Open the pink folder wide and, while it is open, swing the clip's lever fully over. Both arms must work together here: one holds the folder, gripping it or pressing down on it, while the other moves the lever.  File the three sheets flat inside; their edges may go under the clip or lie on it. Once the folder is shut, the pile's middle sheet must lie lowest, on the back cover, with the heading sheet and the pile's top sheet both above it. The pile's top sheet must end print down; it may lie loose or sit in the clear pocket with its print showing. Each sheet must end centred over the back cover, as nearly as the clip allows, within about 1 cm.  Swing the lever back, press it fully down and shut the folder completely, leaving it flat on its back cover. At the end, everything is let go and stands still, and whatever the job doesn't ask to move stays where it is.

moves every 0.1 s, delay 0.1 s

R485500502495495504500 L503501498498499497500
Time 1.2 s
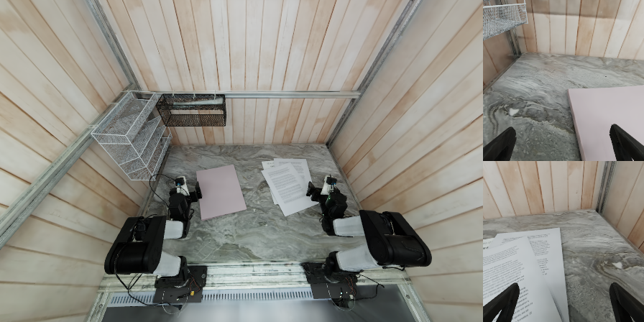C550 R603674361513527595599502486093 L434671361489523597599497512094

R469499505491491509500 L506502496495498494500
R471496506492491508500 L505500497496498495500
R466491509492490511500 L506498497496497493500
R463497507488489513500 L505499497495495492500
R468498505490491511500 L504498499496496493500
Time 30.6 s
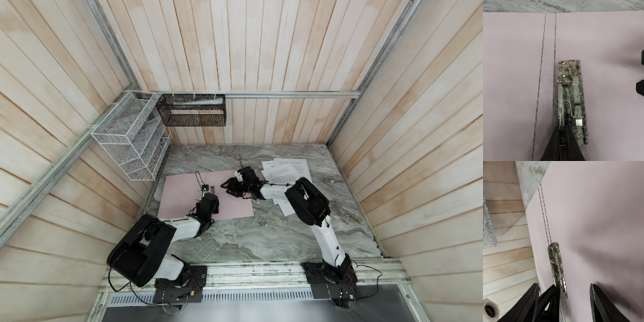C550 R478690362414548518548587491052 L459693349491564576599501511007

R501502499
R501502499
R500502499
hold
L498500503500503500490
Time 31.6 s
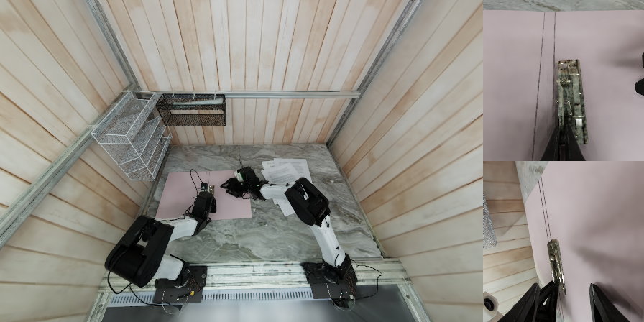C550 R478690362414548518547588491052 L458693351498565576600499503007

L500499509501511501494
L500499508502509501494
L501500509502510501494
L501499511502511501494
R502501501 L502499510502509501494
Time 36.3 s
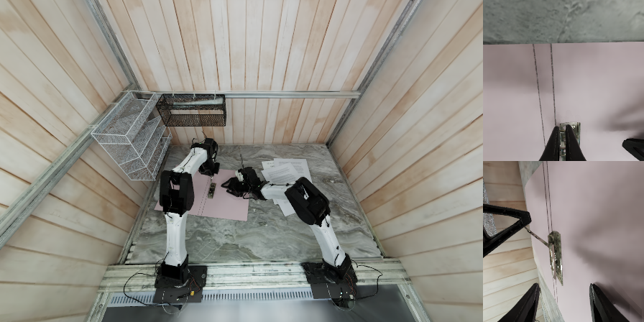C550 R478690363414547520546588492051 L460688384502599513599500487007

R502510493497499498500 L494517490493498501500
R502511493497499498500 L494518490493498501500
R502511493497499498500 L494519489493498501500
R502511493497499498500 L494519488492498501500
R502510493498499498500 L494518487492498501500
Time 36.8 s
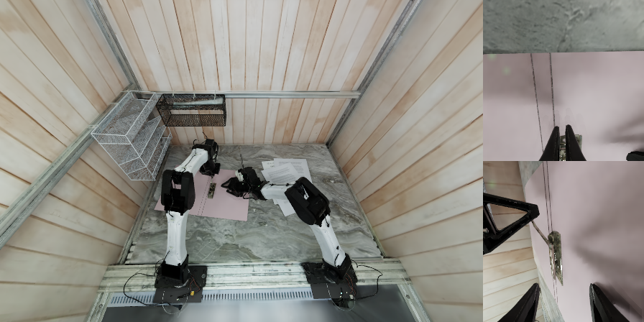C550 R478690363414547520546588492051 L461691386502599514599500487007

R502511493497499498500 L493516486492498501500
R502511493497499498500 L493513485492498501500
R502510493497499498500 L493511484492498501500
R502511493497499498500 L493510484492498501500
R502511493498499498500 L493510483492498501500
R502510493497499498500 L493510483492498501500
R502511493497499498500 L493510484492498501500
R502511493497499498500 L494510484492498501500
R502511493497499498500 L496509484492498501500
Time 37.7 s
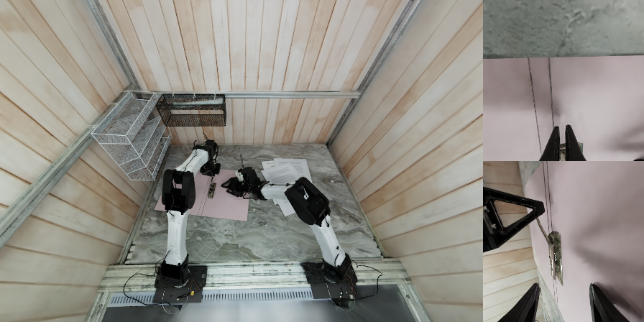C550 R478690363414547520546588492051 L461693387503599514599499486007

R502511493497499498500 L497509485493499502500
R502511493497499498500 L496508485493499502500
R502511493497499498500 L496508485493499502500
R502510493498499498500 L496507486494499502500
R502510495498500498500 L497505488494499502500
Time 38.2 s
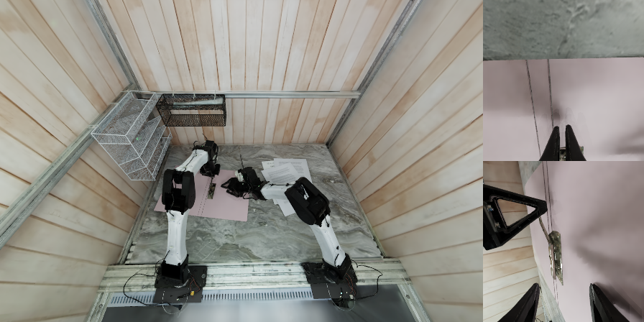C550 R478690362413546518546589492051 L460694386503599513599499487007

R503510496498501497500 L497502490495499501500
R503510497499501497500 L498500492496500501500
R503510499499502497500 L499498494
R504510500499502497500 L500497496
R504510500499502497500 L500497497
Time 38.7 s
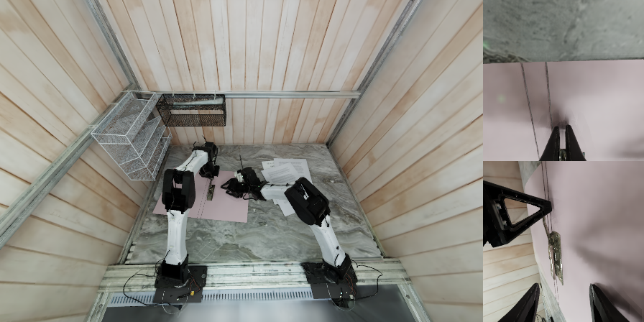C550 R478690361413546516545589492051 L459696384502600509599500489007

R504510501499503497500 L501497498
R505510501500503497500 L501496499
R505510502500503497500 L502496499
R505510502500503497500 L502497500
R505510502499503496500 L502497500
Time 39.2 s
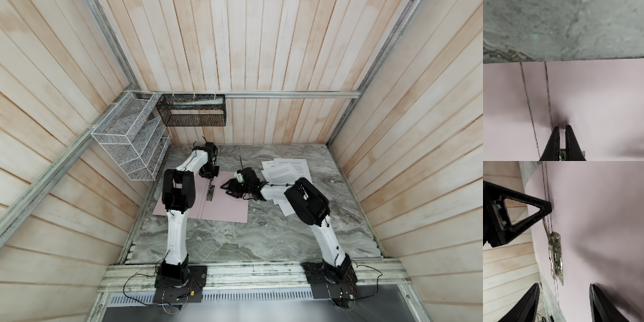C550 R478690361412546515545589492051 L459696383501600508599500489007

R505510502499503496500 L502497500
R505510502499503496500 L502498501
R505510502499503496500 L502498501
R505510502499503497500 L502498501
R505510502499503497500 L502499501
R505510502499503496500 L502499501
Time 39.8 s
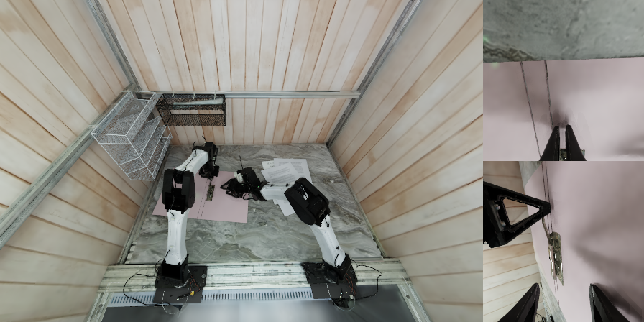C550 R478690361412546515545589492051 L459695383501600507599500489007

R505510502499503496500 L502499501
R505510502499503497500 L502499501
R505510502499503497500 L502499501
R505510502499503496500
R505510502499503496500
R505510502499503497500
R505510502499503497500
R505510502499503497500 L501499501501500500521
R505510502499503497500 L501499501501500500521
R505510502499503496500 L500499508504500500513
R505510502499503496500 L496498519509499501500
R505510502499503496500 L494498522510498501500
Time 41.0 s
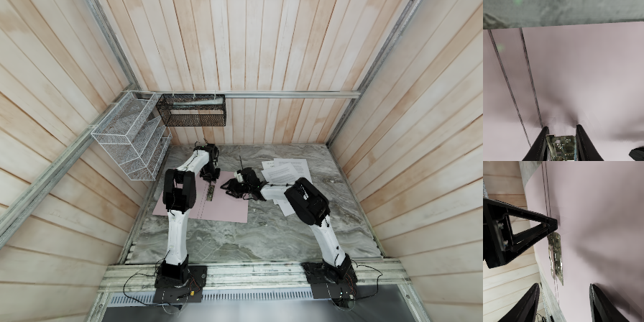C550 R478690361412546515545589492051 L460696378502600499599498487028

R505510502499503496500 L495498522510498501500
R501508501499509496500 L497482520509499501506
R497505500499515496500 L497467517508499501506
R497506501499515496500 L497468514507499501500
R495503499498518497500 L497459512506499501507
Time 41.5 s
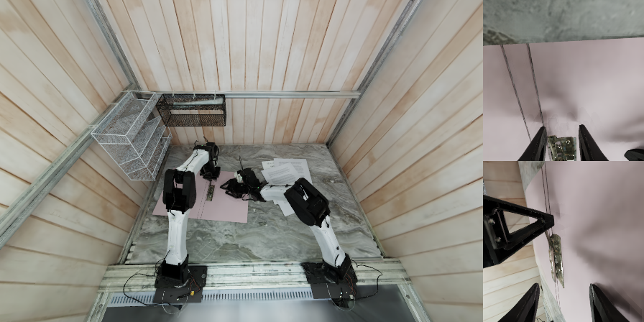C550 R477690361414546520545589490051 L461693381502600503599498487033

R493501498497519498500 L497454507504499501507
R495501497497516498500 L497458507504499501500
R497493497497510498500 L495468491505497496506
R499484496497505499500 L493480472504494492506
R500477496497503499500 L493479463505493488500
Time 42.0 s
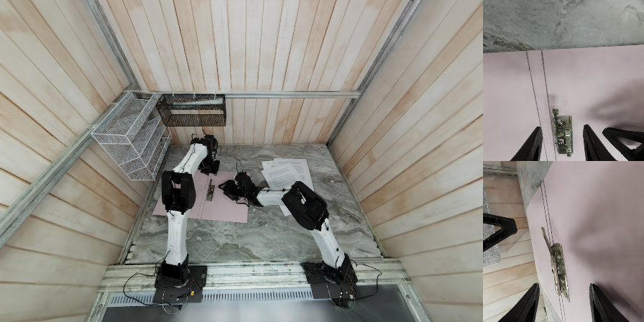C550 R475690361419548535545588483051 L460684379503600503599497488043

R502468495497501500500 L499470472511491485505
R503460494 L505469479515490483505
R502452495500500503500 L509474479514490483500
R514451499501501504500 L520479483512490482505
R525448503502502505500 L529481489511490482505
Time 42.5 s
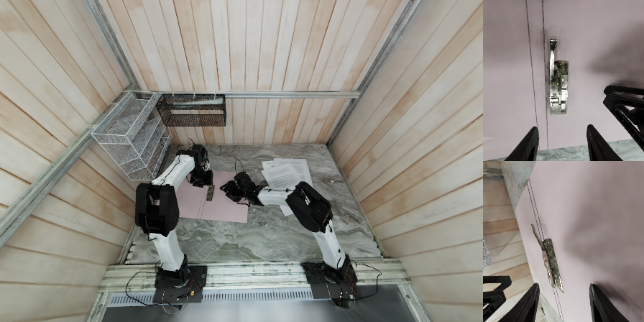C550 R478690358425557532552582476051 L458677359517598506599483497050

R533444508504503506500 L537483492511490482500
R537443514505503507500 L544485497511490482506
R537442519507503508500 L550485501511490481505
R534441520509503509500 L552485507511489481500
R532441520510502509500 L551485510510488481505
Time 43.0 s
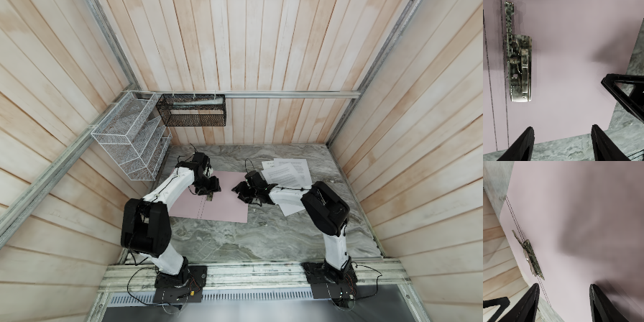C550 R496691356432567529558573465051 L470676351532593515594466506058

R531440520511501510500 L552485511510488480505
R530439521512501510500 L552483511510488480500
R530439522513501510500 L552482511511488479506
R528438522514500510500 L553480512511488479506
R527436523515499511500 L553479512511489479500
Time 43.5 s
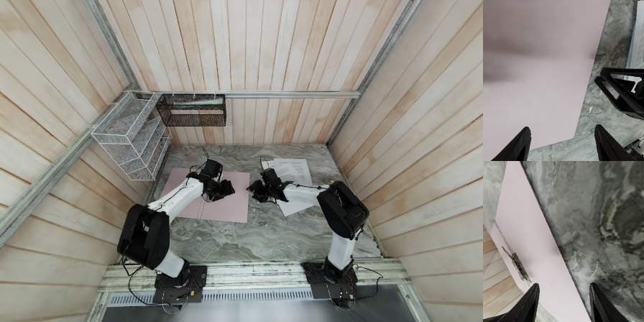C550 R516692357440574529561566456051 L488677348545586523586451515066

R526436525516499511500 L554477513512489478505
R526436526516499511500 L554476513512488478505
R526437526517499510500 L553474514512488478500
R527439526517499509500 L553472516513487478505
R528440526517498509500 L552472516513487477505
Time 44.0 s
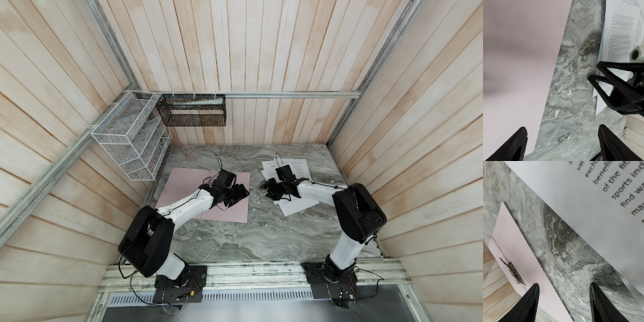C550 R534690359444578528561562450051 L506678345557576531574436520072

R529442526517498508500 L552474515512487477500
R529443526517498508500 L552476515512487478506
R530444526517498507500 L552478515511487478506
R530444528518498507500 L552479514511487478500
R531444530519499506500 L551481514511486477505
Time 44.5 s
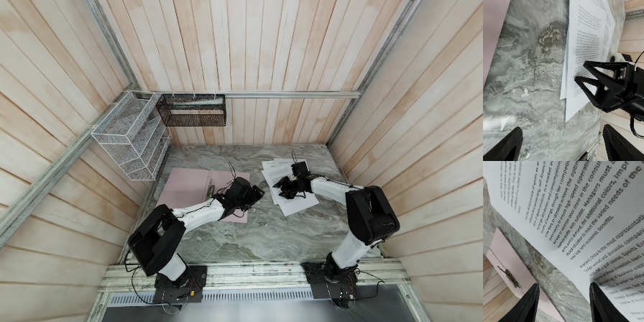C550 R552689359448581526560557444051 L524676343566563542559423522081

R531442532520499505500 L550482515511486476505
R532440535521498504500 L549484515511486476500
R518439536523497505500 L534480516510489480505
R519441537523497505500 L530484519510489479505
R523444536522498504500 L530487522511489476500
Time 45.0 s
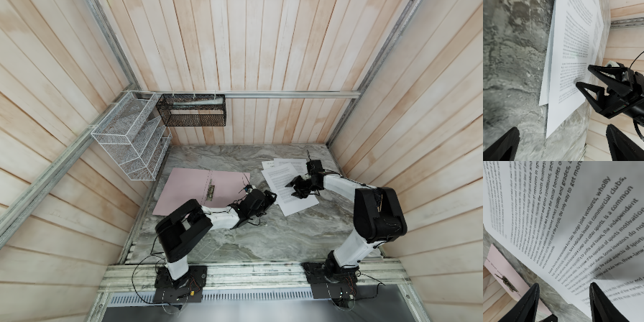C550 R568689359451584524560552439051 L539682342569552551546415525088

R532444538521499503500 L534498521511489475500
R540446540521500501500 L529492515510492479500
R540450538520500500500 L521477514509494482500
R539456535518499500500 L510479510506496488500
R540460534517499499500 L508480509505497491500
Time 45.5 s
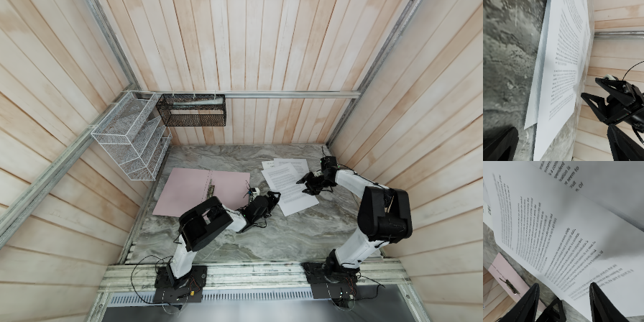C550 R583685362454585526559551437051 L546687346570538560530407523089

R542461534517499499500 L508480508506497491500
R543460535518499498500 L508480508506498491500
R530460533519499498500 L509480507505498492500
R516472532519498499500 L508481505505499493500
R505482531520497499500 L507482504504500494500
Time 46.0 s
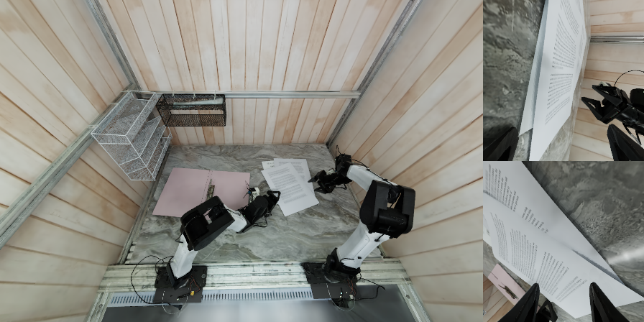C550 R598684364457587524558548434051 L547685347570534563526406522089

R503489532520498500500 L504489502503500496500
R503485531520499500500 L501495501
R503482534521499500500 L500499500
R504478537522499499500
R504479537522499499500 L500502499
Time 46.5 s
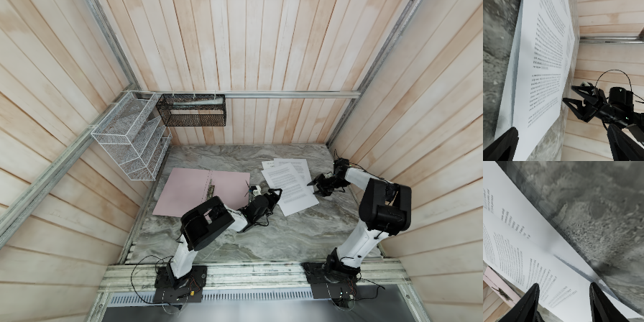C550 R598691362456587523559547434051 L548681348571528564521404519089

R504479535521499500500 L500502499
R504478535520499500500 L500502499
R504479535520499500500 L500502499
R504482535520499500500 L499502500
R504484534520499500500
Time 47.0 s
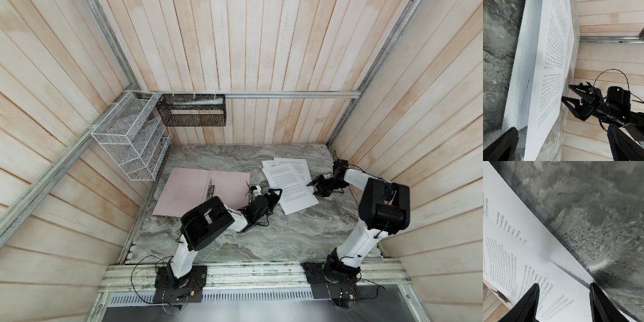C550 R598693363456587523559548435051 L548681348572528564521404519089

R504484534520499499500 L499502500
R504484534520499499500
R504484534519499498500
R504484534519499498500
R504484534519499498500
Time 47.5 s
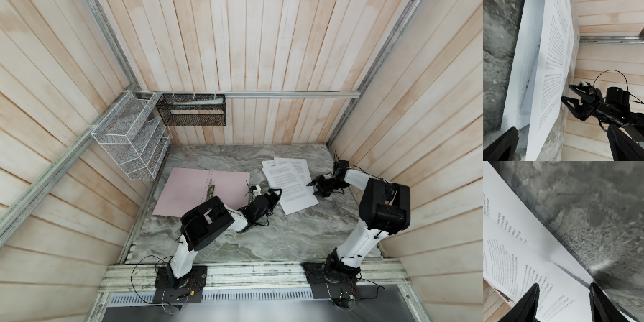C550 R598693363455586524558549435051 L548681348572528564521404519089

R504484534519499498500
R504484534519499498500
R504484534519499498500
R504484534519499498500
R504484534519499498500
R504484534519499498500
R504484534519499498500
R504484534519499498500
R500500500500500500500 L500500500
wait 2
R500499503
R500499503
R501499503 L500498500
R500499503 L502499501
R500499503 L503501501
R500499503 L503501501
R500499503 L503500501
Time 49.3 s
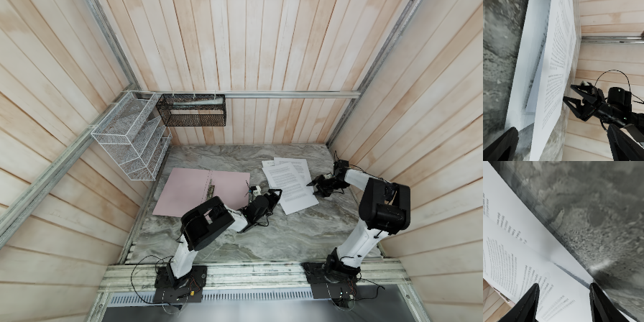C550 R598693363455586524558549435051 L548682348571530564522404520089

R500500502 L503502502
R500501502 L503504502
R500501502 L504507501
R500501502 L504506502
R500501502 L504499502502501497500
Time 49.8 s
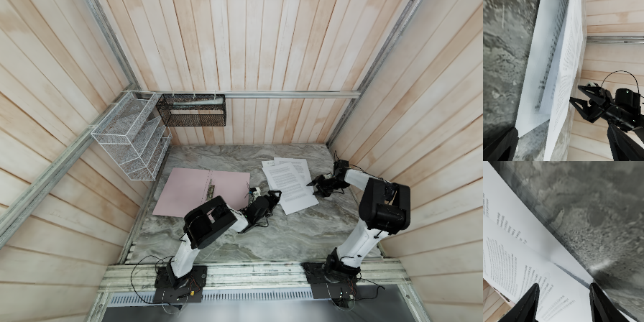C550 R598693363455586524558549435051 L548686348571532563524405521089

R500501502 L503499501
R500501502 L506499504
R500501502 L510499507
R500501502 L513499509
R500501502 L514500509
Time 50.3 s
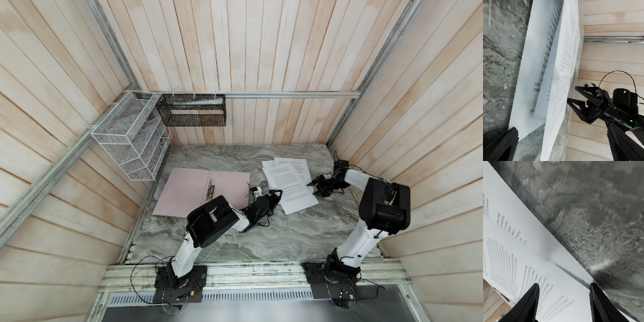C550 R598693363455586524558549435051 L550686349571529564522404519089

R500501502 L513500509
R500501502 L513500509
R500501502 L513501510
R500501502 L513501510
R500488503 L508502508
